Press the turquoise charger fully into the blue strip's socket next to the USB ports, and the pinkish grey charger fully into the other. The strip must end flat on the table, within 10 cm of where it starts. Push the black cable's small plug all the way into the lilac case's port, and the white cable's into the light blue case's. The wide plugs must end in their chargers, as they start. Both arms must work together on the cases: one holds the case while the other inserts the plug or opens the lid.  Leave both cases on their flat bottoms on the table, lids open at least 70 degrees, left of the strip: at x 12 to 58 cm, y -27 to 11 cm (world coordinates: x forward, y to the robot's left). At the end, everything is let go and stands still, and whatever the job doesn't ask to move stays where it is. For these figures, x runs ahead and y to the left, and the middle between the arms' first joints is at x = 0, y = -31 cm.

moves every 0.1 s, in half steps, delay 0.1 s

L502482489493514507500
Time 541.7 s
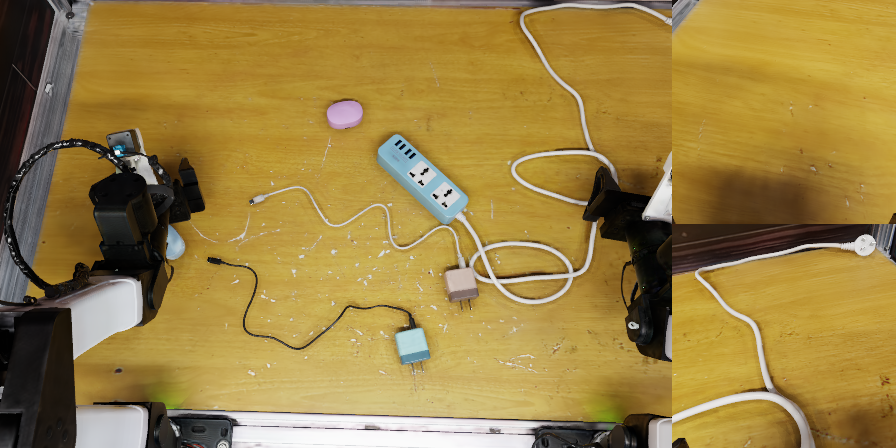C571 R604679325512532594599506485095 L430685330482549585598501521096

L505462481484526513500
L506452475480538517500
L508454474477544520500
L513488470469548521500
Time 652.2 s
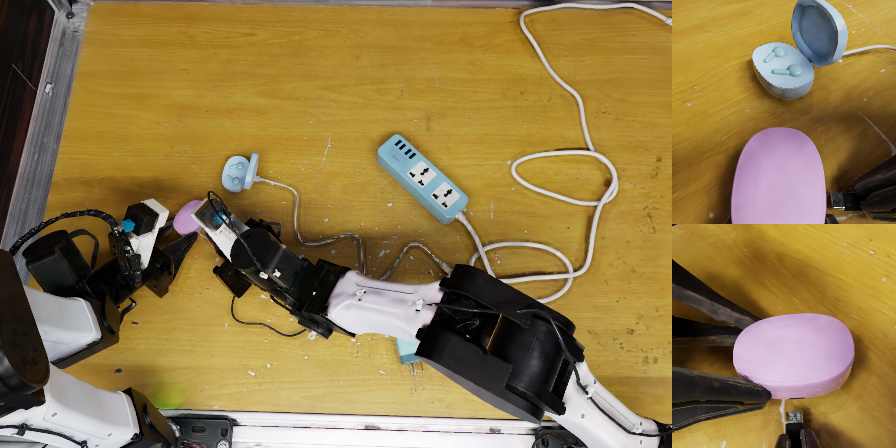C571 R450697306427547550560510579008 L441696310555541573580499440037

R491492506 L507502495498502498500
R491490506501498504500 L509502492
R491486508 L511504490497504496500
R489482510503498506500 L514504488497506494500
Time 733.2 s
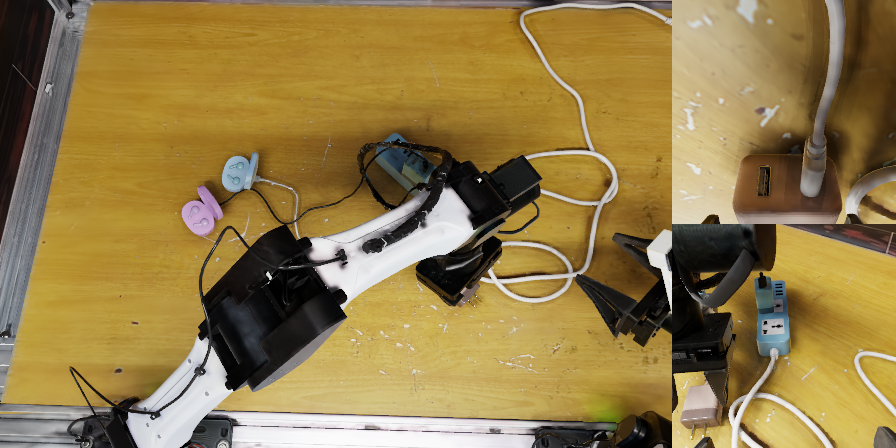C571 R578661289435534568573501569073 L543694286521595477569502572056

L500512500
L500508502
hold
hold
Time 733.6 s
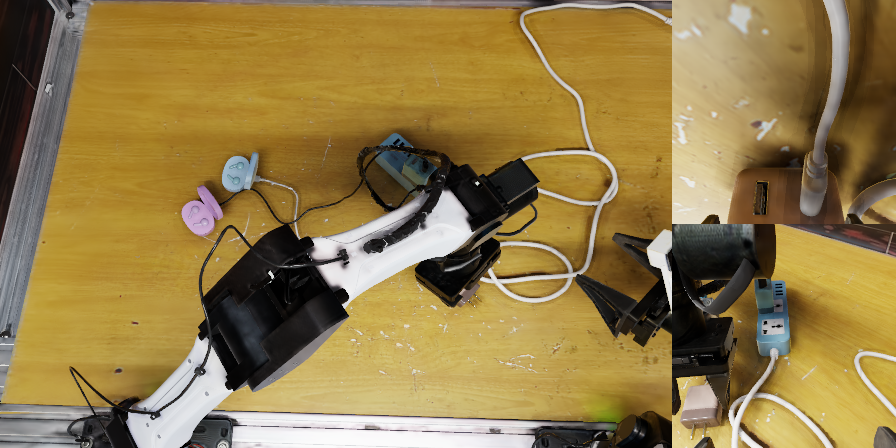C571 R578661289435534568573501569073 L543695286521595478569502572056

hold
hold
L498504498
hold
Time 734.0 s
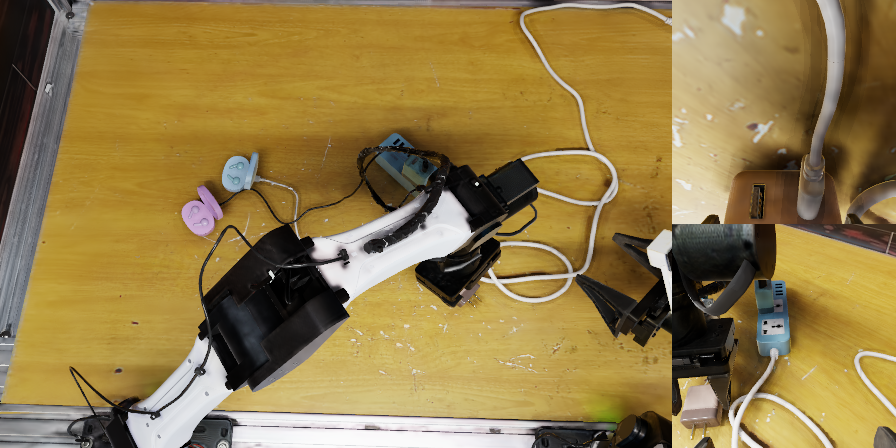C571 R578661289435534568573501569073 L543696287521595478569501572056

hold
L500494502
L500494502
L500494500
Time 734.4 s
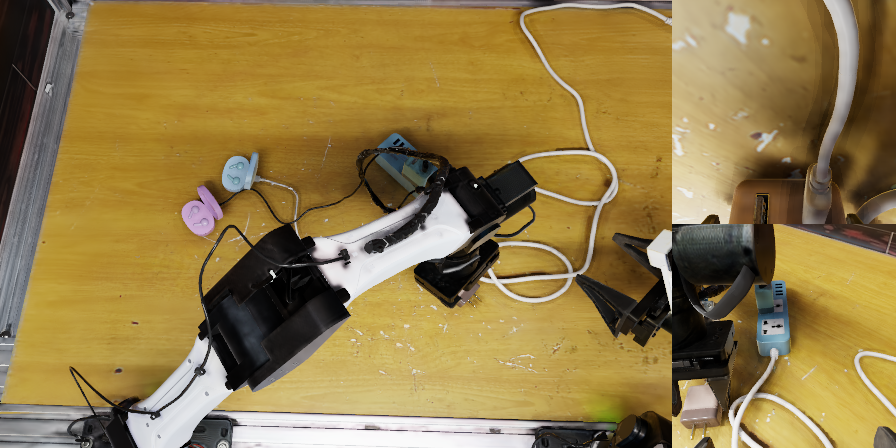C571 R578661289435534568573501569073 L543697286521595478569501572056

L500494500
L500494500
L500494502
L500494500
L500494500
L500494500
L500494502
L500494502
L500494500
L500494500
L500494500
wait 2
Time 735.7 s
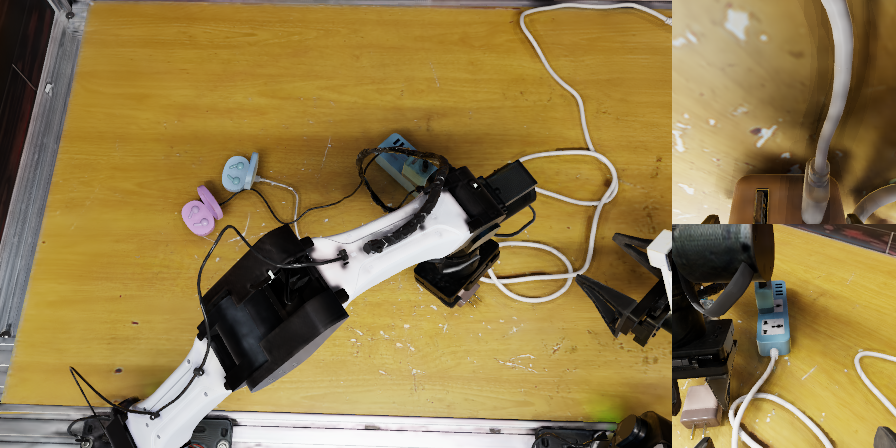C571 R578661289435534568573501569073 L543696286522595478570501572056

hold
hold
L500502500500498502491
L500502500500498502491
L500502500500498502482
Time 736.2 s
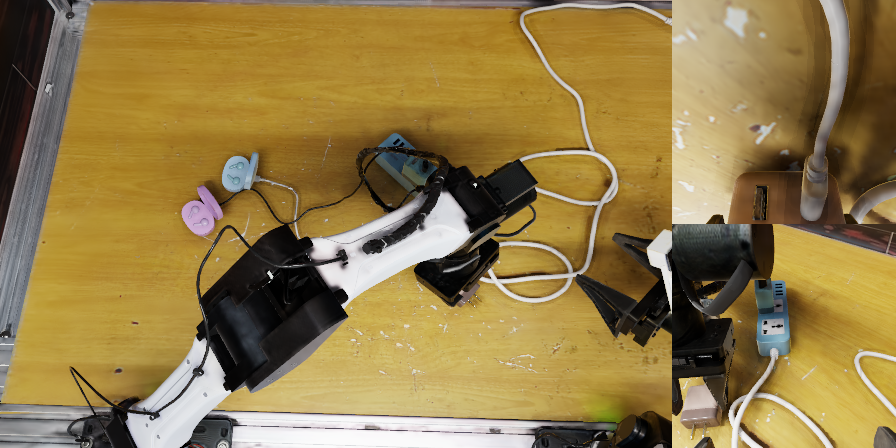C571 R578661289435534568573501569073 L543696286522595478570501572050

L498502502500500502482
L498502502500500502482
L498502502500500500482
L500502500500500500491
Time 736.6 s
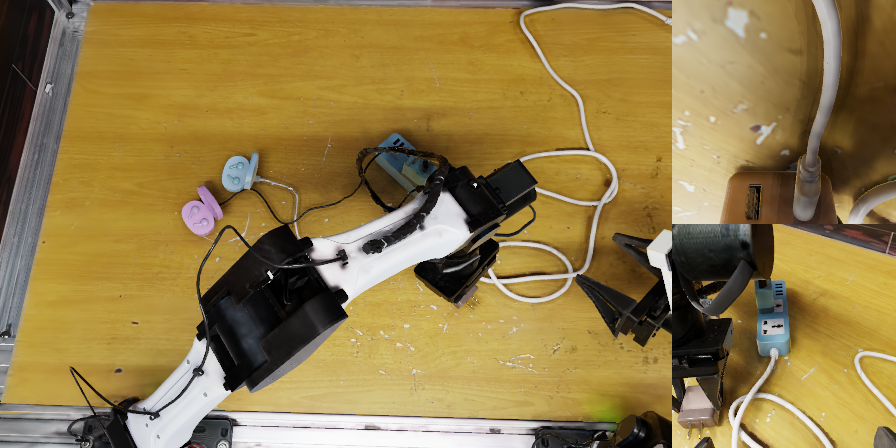C571 R578661289435534568573501569073 L543696286522595478570501572040

L500502500500500500491
L500478500514508500491
L498454502526518500490
L495444509536526500490
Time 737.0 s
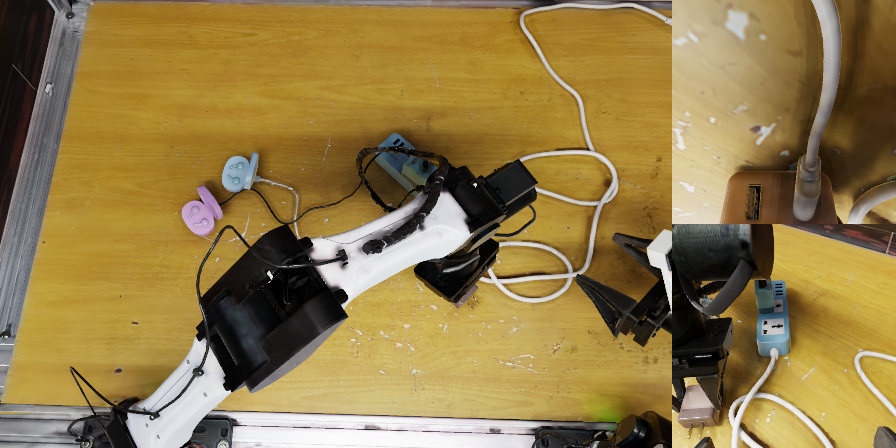C571 R578661289435534568573501569073 L543695287521596480570500571040

L495438509542532499490
L492452511546534499490
L484470517547534501490
L488478524549534500490
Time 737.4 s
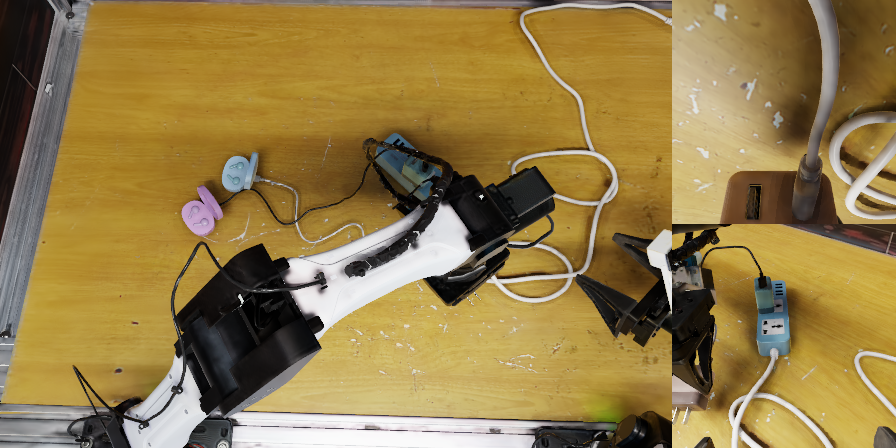C571 R578661289435534568573501569073 L541687287519598495579488560040

L495474529550536498490
L501470534552536496490
L503466534554536493490
L506466536556536493490
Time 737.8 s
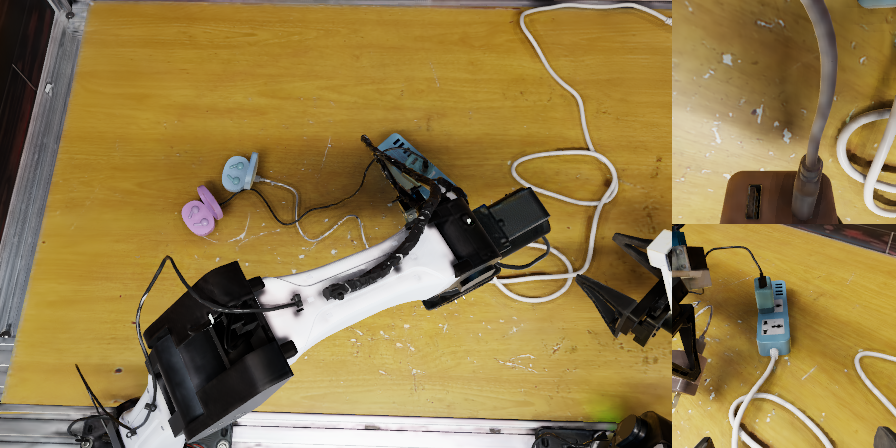C571 R578661289435534568573501569073 L537685288517598511588480542040

L506466536556536493490
L508468537556538493490
L508468539555536491490
L509470541557536491490
